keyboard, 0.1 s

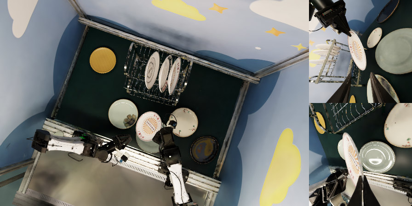R 18 1217 -88, -32 89 32, 78 44 -45, 4. L -152 1261 -115, 88 21 43, 1 89 -45, 42. Camera 1457, 0 100 7, 100 0 0

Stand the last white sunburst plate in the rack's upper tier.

R> x4
